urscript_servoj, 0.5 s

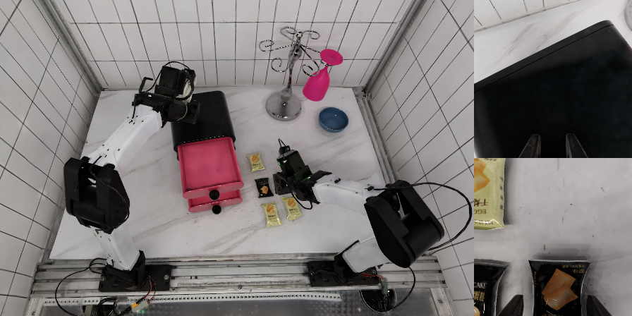R joints 31 88 38 -10 10 18, 300 -159 29, 51 10 -85, 19 -98 -1, 52. L joints -18 104 93 -39 -1 -1, 469 149 201, 60 -19 -78, -31 -95 0, 22. Camera -109 22 884, 50 -2 -86, -3 -100 1
servoj([0.5355, 1.5346, 0.6547, -0.1697, 0.1731, 0.3090]) # right
rq_move(112) # right
servoj([-0.3210, 1.8211, 1.6291, -0.6871, -0.0095, -0.0137]) # left
rq_move(193) # left

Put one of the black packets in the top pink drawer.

servoj([0.5342, 1.5682, 0.6099, -0.1092, 0.1727, 0.3090]) # right
rq_move(109) # right
servoj([-0.3216, 1.8479, 1.6115, -0.7068, -0.0054, -0.0093]) # left
rq_move(195) # left
